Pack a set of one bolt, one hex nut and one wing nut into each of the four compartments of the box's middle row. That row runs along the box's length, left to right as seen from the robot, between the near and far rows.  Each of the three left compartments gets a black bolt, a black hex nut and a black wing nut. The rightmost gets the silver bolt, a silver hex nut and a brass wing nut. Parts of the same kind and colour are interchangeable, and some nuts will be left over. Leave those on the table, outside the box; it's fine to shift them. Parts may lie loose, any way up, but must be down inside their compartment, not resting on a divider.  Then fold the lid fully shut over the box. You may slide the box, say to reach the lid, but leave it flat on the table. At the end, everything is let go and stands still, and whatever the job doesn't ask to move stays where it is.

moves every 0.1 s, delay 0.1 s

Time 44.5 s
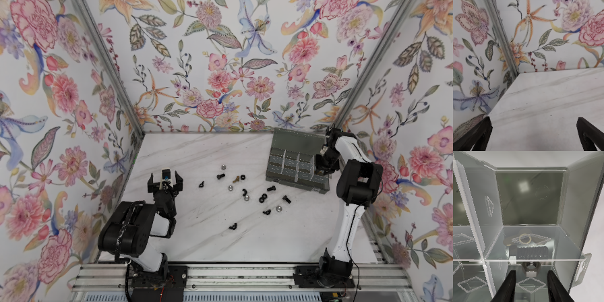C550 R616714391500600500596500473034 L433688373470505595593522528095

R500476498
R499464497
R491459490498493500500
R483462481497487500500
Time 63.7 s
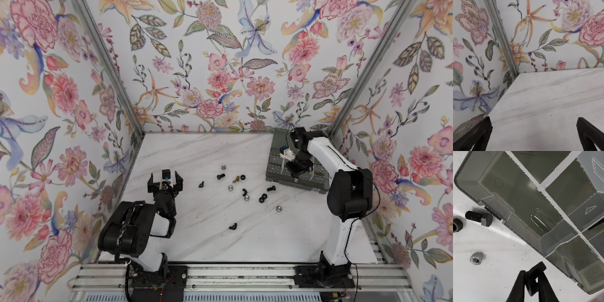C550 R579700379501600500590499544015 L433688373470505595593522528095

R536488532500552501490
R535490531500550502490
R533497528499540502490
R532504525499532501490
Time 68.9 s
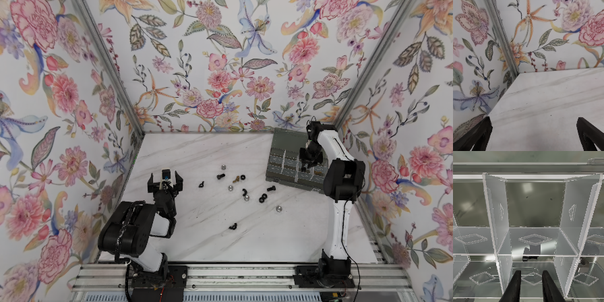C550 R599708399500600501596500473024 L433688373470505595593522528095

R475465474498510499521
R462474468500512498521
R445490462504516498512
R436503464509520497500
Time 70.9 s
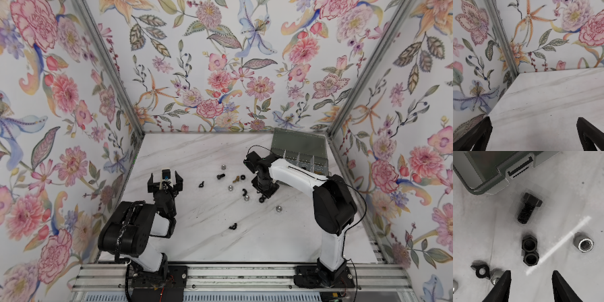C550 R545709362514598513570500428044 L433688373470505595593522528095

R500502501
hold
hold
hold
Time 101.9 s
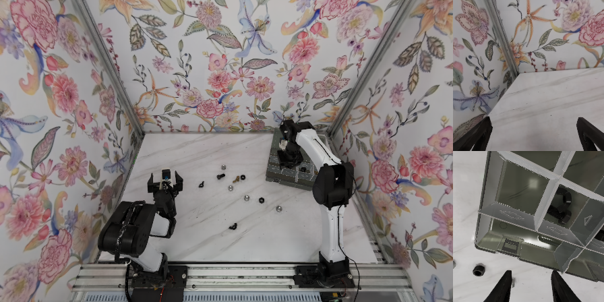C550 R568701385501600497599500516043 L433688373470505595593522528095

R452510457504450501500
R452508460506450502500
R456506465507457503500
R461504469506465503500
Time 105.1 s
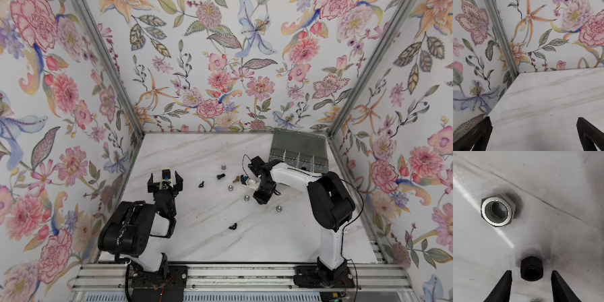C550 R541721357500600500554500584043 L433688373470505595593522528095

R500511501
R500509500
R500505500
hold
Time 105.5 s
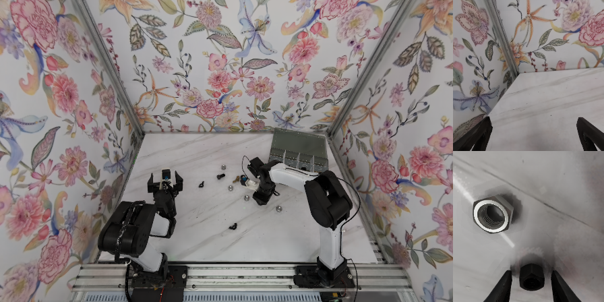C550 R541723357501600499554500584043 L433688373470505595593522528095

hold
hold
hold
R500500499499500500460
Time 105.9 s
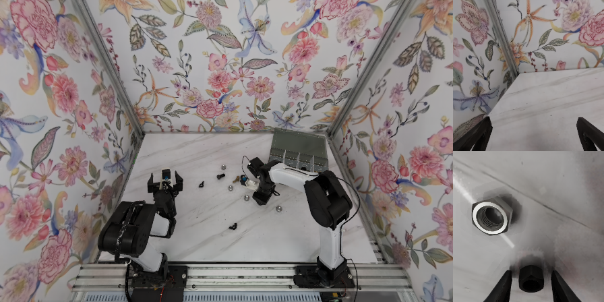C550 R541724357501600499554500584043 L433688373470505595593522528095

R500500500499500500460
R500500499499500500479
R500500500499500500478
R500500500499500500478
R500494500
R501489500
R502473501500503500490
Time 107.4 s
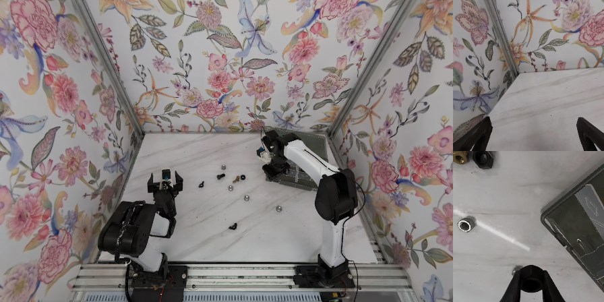C550 R554699376499600503587499550023 L433688373470505595593522528095

R549494542497549501490
R547493544501548503490
R545492545504547503490
R539498538505537503490
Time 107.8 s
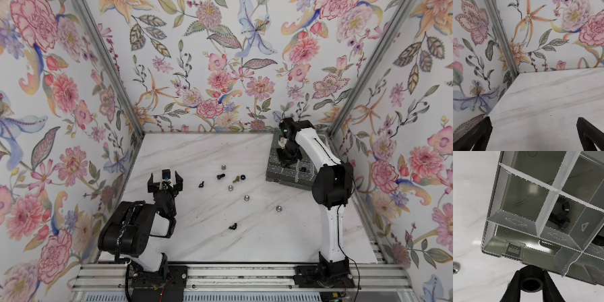C550 R571698393500600503600500504023 L433688373470505595593522528095

R532504533506528503490
R520514519502517502490
R510520513501510502490
R502522511502505501490
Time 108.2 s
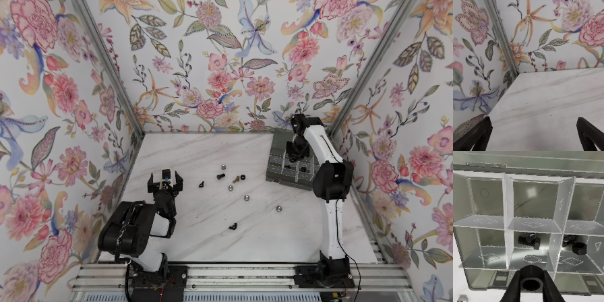C550 R582702401500600505597501477023 L433688373470505595593522528095

R499524509501503501490
R499527507500503501490
R498528506499503501490
R498524504499503501490
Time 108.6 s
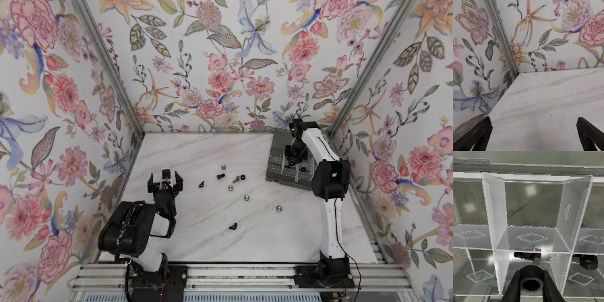C550 R582711402500600502597500476023 L433688373470505595593522528095

R498518504499503500490
R498509505
R498502505
R498498506503502501490
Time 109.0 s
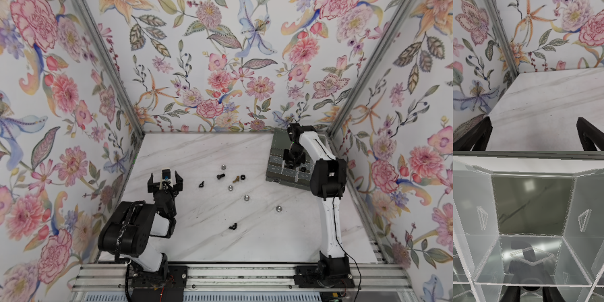C550 R582717402501600498597499475023 L433688373470505595593522528095

R498497506503502501490
R498497506503502501490
R498497506502502501490
R498497505502502501490
R499497504
R499498501
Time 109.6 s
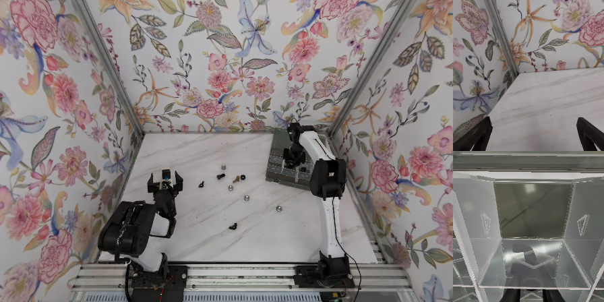C550 R582717403501600500597499474023 L433688373470505595593522528095

R499498501
R499498501
hold
hold
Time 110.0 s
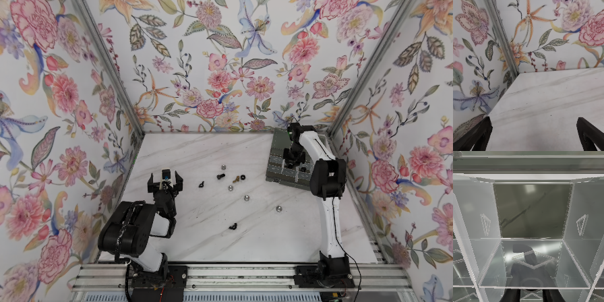C550 R582717403501600500596499473023 L433688373470505595593522528095

hold
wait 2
R500500500500500500514
R500500499500500500509
R500500499500500500508
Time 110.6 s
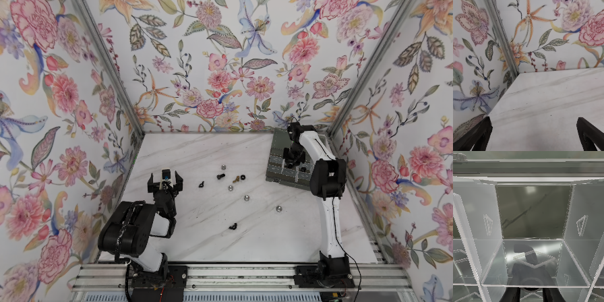C550 R582717403500600500596500473028 L433688373470505595593522528095

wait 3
R501494499
R501487499502500500500
R500469499504499500500
R499451499506499501500
R492437498509492503500
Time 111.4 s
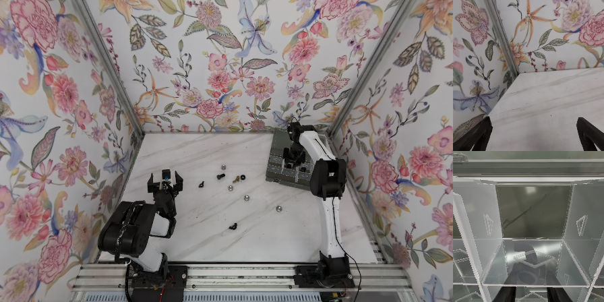C550 R582716403500600500596500473032 L433688373470505595593522528095

R485430497512486504500
R471443493512476506520
R459460491511467507520
R445483490510458509511
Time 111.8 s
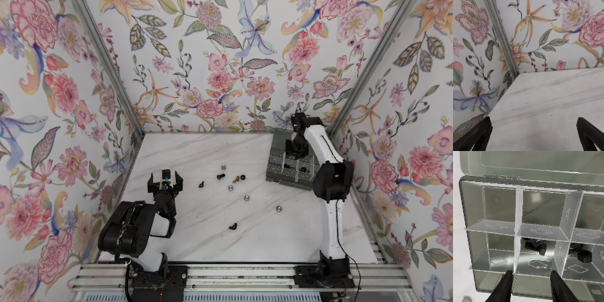C550 R578699403495599511599506485046 L433688373470505595593522528095

R438499492511453510500
R435505496514450512500
R435503500518449514500
R434499502521449515500
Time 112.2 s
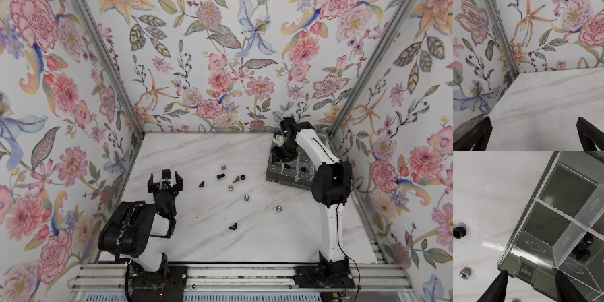C550 R560702398481598509595516527051 L433688373470505595593522528095

R434496503522449517500
R432495502523449517500
R432496500523449518500
R432502496521448517500
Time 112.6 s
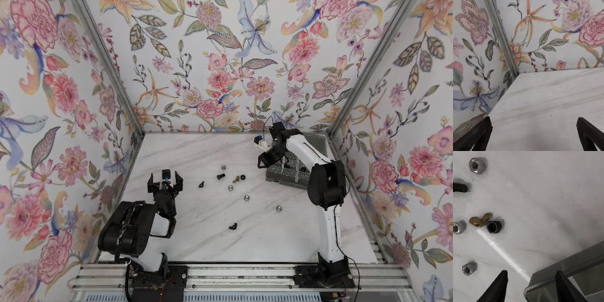C550 R541704396461592511568521570051 L433688373470505595593522528095

R433509494520448517500
R435516493518449516500
R437515493517451516500
R439510492516458515500
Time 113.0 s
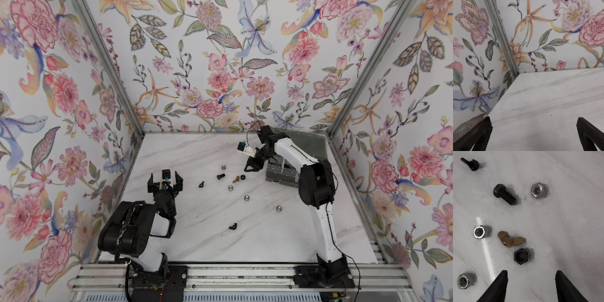C550 R522708394445584502525514596051 L433688373470505595593522528095

R441507489513464513500
R454505487508475510500
R465505488504484507500
R483504490500491504500
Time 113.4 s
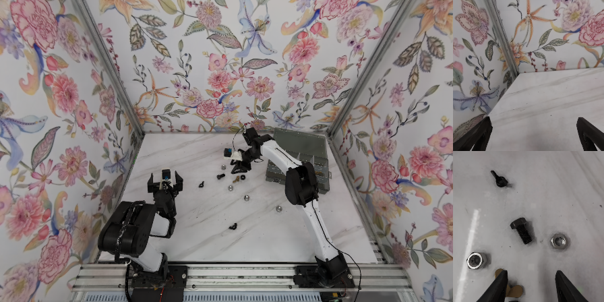C550 R505711392437577494492501600051 L433688373470505595593522528095

R491502494499495503500
R495501496499497503500
R497502496498497502500
R497502496498497502500
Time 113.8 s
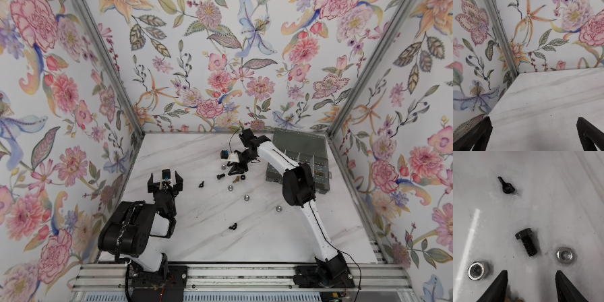C550 R502711391436577493488499599051 L433688373470505595593522528095

R498503495498498502500
R498503495498498502500
R499503496
R500502498
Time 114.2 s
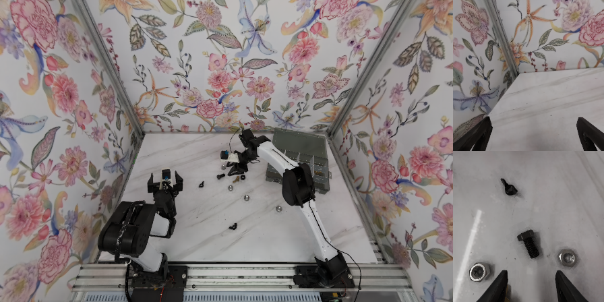C550 R501711390435576491487500599051 L433688373470505595593522528095

R500502499
R500502500
R500503500
R501502500
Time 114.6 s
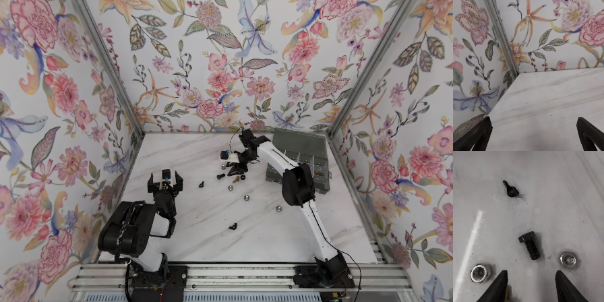C550 R501711390435575490486500599051 L433688373470505595593522528095

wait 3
R498504500
R495508501500499501500
R487517500499497504500
R481524499498496507500
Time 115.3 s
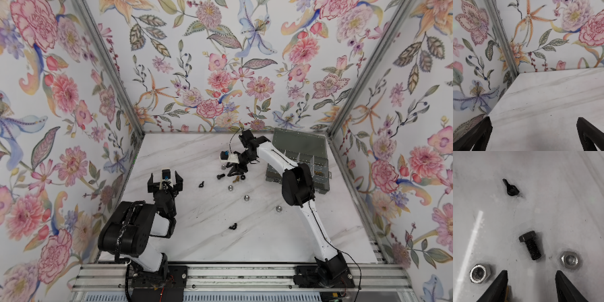C550 R501713390435575489486502599051 L433688373470505595593522528095

R477521500500496507500
R475512500503497506500
R477501501504498505500
R480499502504499504500
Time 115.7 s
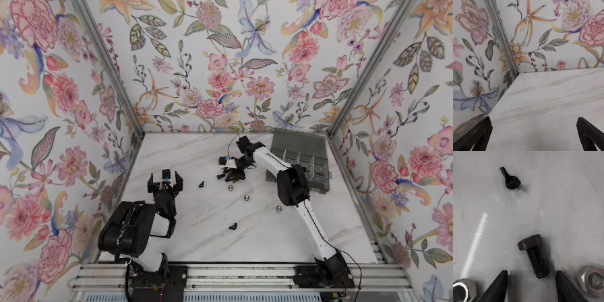C550 R497722388433572485482504598051 L433688373470505595593522528095

R487499503502500503500
R492498505502501502500
R495498504
R495498503
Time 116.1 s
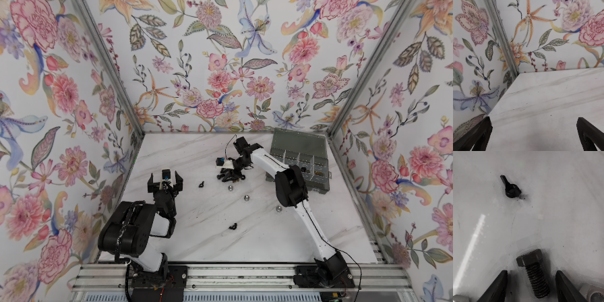C550 R494722388431571485481502598051 L433688373470505595593522528095

R496498503
R496498503
R496499502
R497499502
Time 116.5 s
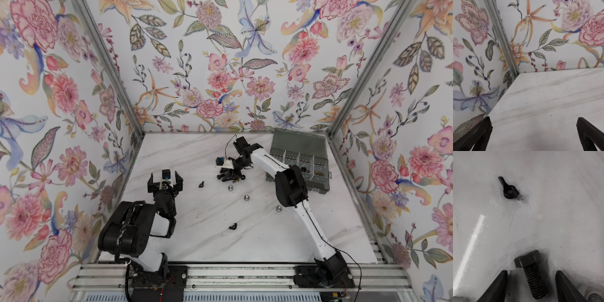C550 R493722389431571486481502598051 L433688373470505595593522528095

R498499502
R499498502
R500498502
hold
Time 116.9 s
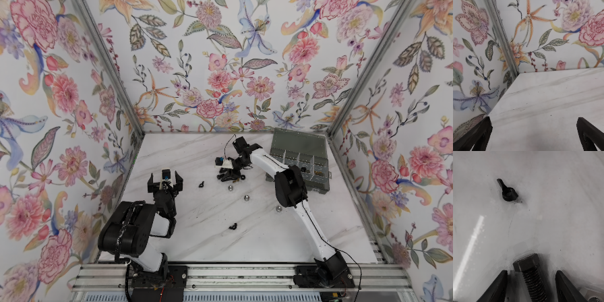C550 R493722389430570486482501598051 L433688373470505595593522528095

hold
hold
hold
hold
R501501500500500500460
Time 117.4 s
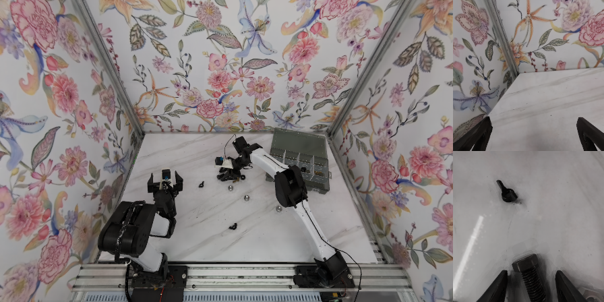C550 R493721389430570486482501598051 L433688373470505595593522528095

R501501500500500500460
R501501500500500500467
R501501500500500500485
R501500499499500500486
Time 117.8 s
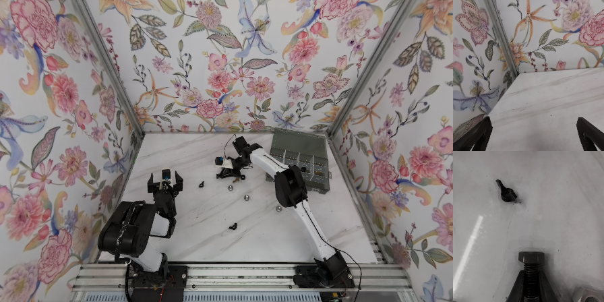C550 R493721389430571487482501598015 L433688373470505595593522528095

R501500499499500500486
hold
R501494499500500501490
R501487499501500501490
R504470500503501501490
R508453501504503500490
R526438505506508494490
R541424510508512489490
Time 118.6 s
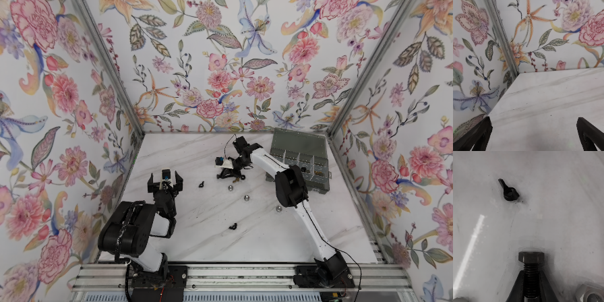C550 R494720388432572487483502598015 L433688373470505595593522528095

R564427516509517482490
R581439520508520477490
R593459520506522473490
R597472518505523471490
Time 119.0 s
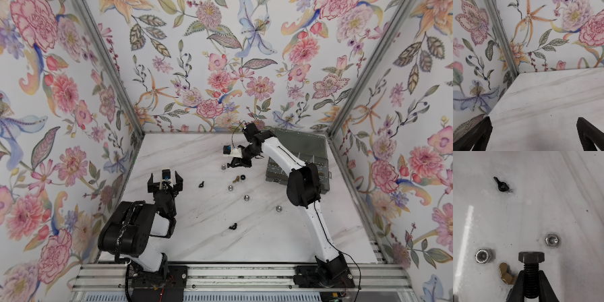C550 R510702394443582502497495600015 L433688373470505595593522528095

R597476516506523470490
R597473515507523470490
R594473515508521471490
R592475516507520473490
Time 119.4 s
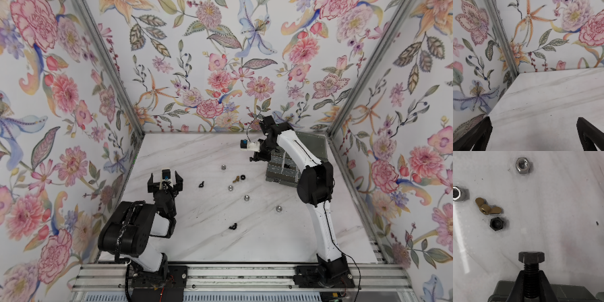C550 R538700401471594515516490598015 L433688373470505595593522528095

R576483513505515479490
R561489511504510485490
R538504505501505490490
R521514502499502493490
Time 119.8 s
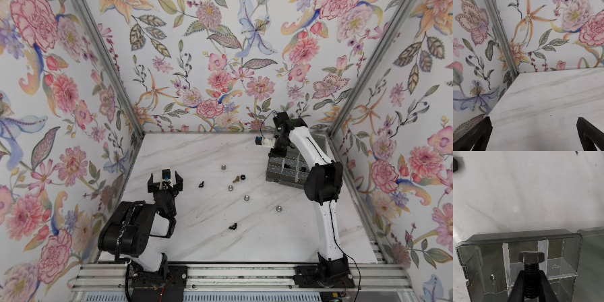C550 R559699406492598520528483594015 L433688373470505595593522528095

R510524499497500495490
R506529501497499496490
R504534502497499497490
R503535501497499497490
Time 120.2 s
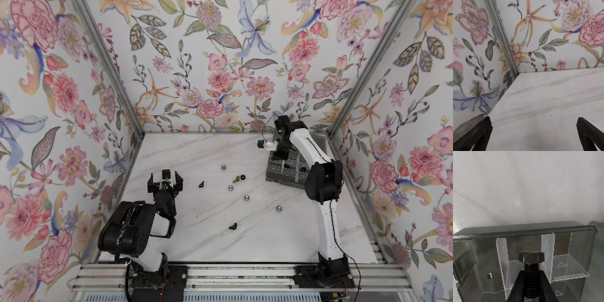C550 R563706405495599516529486595015 L433688373470505595593522528095

R503528501497499497490
R503520502499499497490
R503509503
R504503502
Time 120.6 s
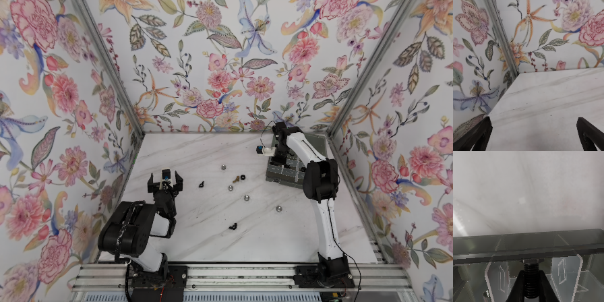C550 R563716404497599511529490595015 L433688373470505595593522528095

R504500502
R504500500
R504499500
R504499500
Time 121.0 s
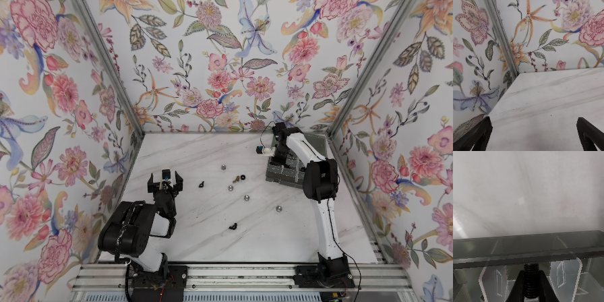C550 R563716405497599512529490595015 L433688373470505595593522528095

R503499500
R502499500
R501498499
R501497500
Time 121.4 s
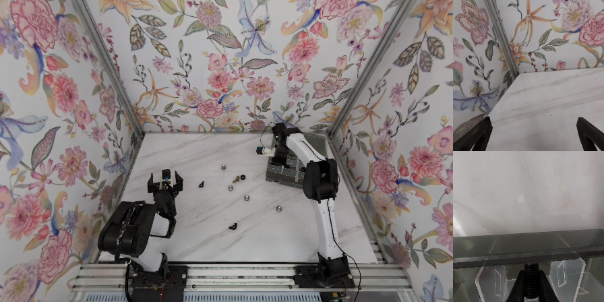C550 R564717405498599512528489595015 L433688373470505595593522528095

R500497500
R500497501
R499497501
R499497501500500501514
R500497501500500501509
R500497501501500501507
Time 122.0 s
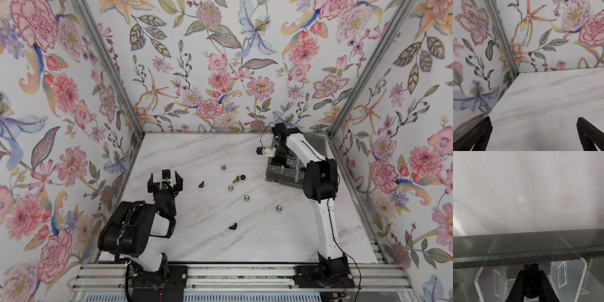C550 R564717405499599512528489595021 L433688373470505595593522528095

R499497501
R498497501
R498497500
R499497500
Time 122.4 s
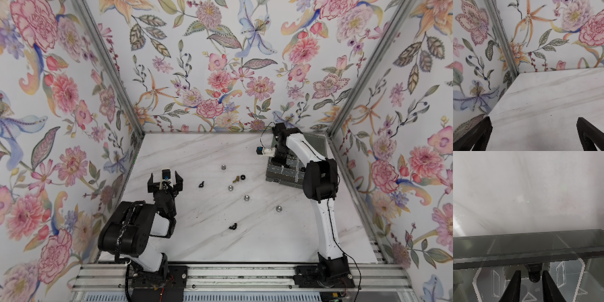C550 R564717405499599512528489595024 L433688373470505595593522528095

R499491500
R499485500
R498468499502500501500
R499454497503500501500
R494451487501498501500
R489451478500496500500
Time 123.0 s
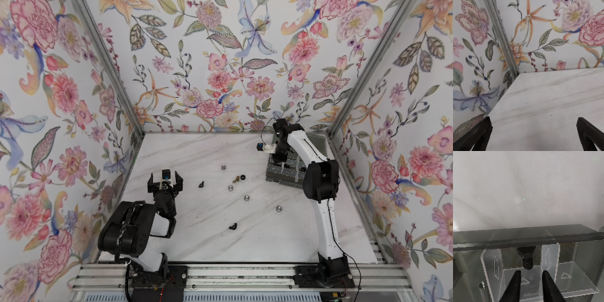C550 R563709406498599516528485595024 L433688373470505595593522528095

R478467460496491499519
R466481446494485498519
R456500433492480496510
R452510430492477496500
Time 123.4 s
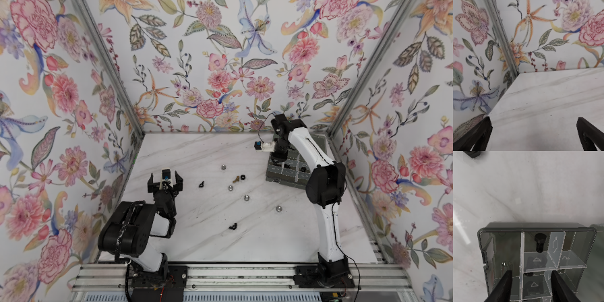C550 R556697395497599514518486597042 L433688373470505595593522528095

R451515433494476496500
R452515437497476497500
R453514438498476498500
R453512439499477498500
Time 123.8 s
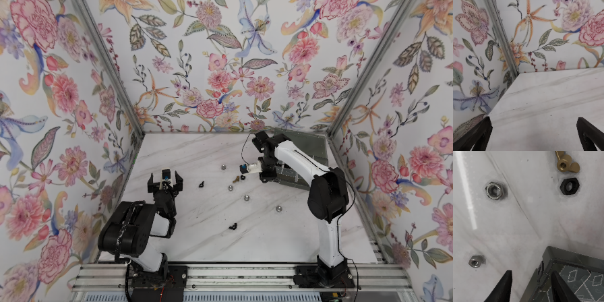C550 R540701370499600505491495599042 L433688373470505595593522528095

R453512439499477498500
R453514438499477498500
R455515436498477498500
R456515437498478497500
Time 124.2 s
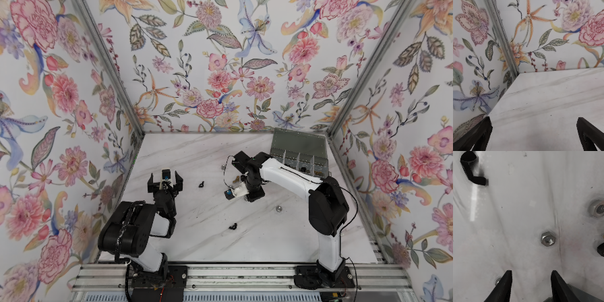C550 R524705348499600502464498593042 L433688373470505595593522528095

R462512444498484498500
R467511451498489498500
R480512465498496498500
R488512476498501498500
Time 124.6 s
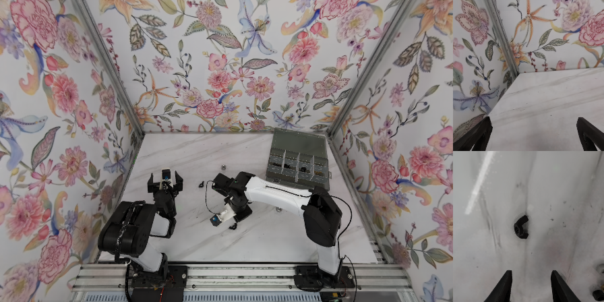C550 R510707329499600502444498583042 L433688373470505595593522528095

R496512488498503497500
R501512494498504497500
R503512496498503496500
R503512496498503496500
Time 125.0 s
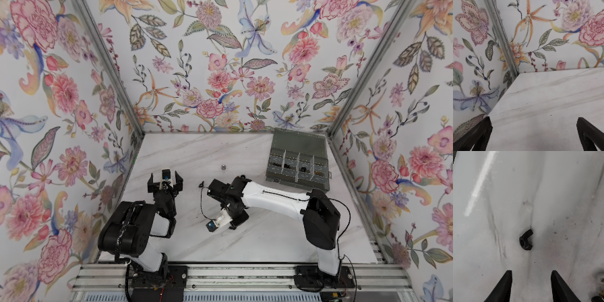C550 R508707326498600502444497583042 L433688373470505595593522528095

R504512496497502496500
R504512496498502496500
R503511496498501496500
R503509497498501497500
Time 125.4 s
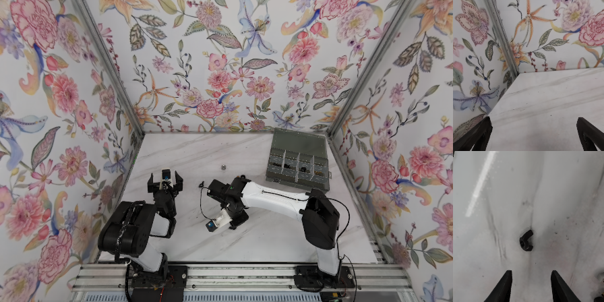C550 R508708326499600501445498584042 L433688373470505595593522528095

R502505498
R502502499
hold
hold
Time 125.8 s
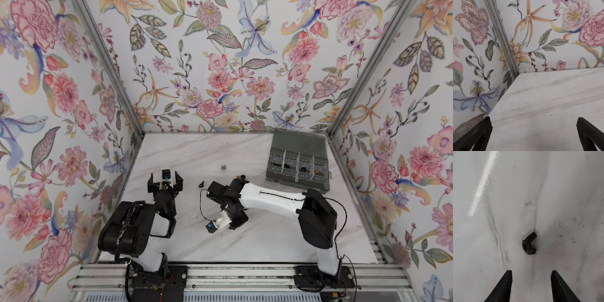C550 R508710325501600500446500584042 L433688373470505595593522528095

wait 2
R500504499
R500509499
R500521499
R497530500
R495532501
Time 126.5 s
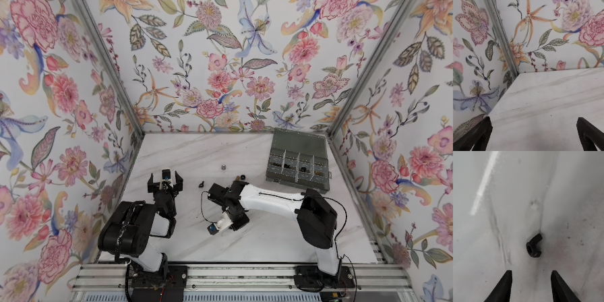C550 R510714324503600499446502584042 L433688373470505595593522528095

R492529503
R490519504502500504500
R490512504502500504500
R491506504502500504500
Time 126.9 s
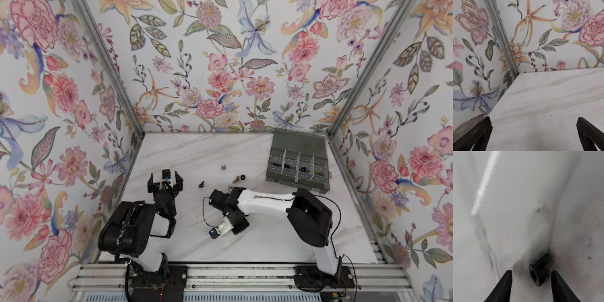C550 R511723324504600499446503584042 L433688373470505595593522528095

R493503503501500503500
R495502502
R496501501
R496501501
